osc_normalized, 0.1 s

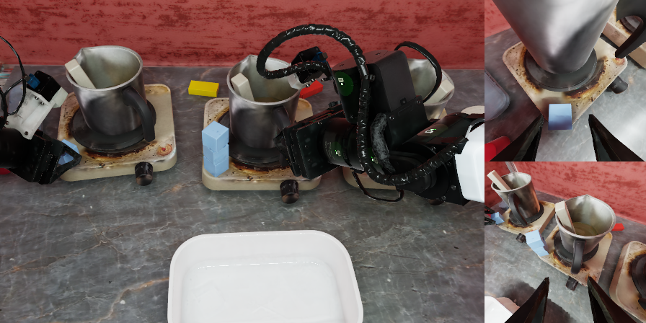R 357 -56 163, 69 43 -58, 52 -85 0, 47. L 403 311 75, 61 -38 -70, -52 -85 1, 56. Camera -85 29 599, 67 -2 -74, 0 -100 2

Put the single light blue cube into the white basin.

[0.000, 0.000, 0.000, 0.000, 0.000, 0.000, -0.06, 0.004, -0.002, -0.007, 0.000, 0.000, 0.000, -0.23]
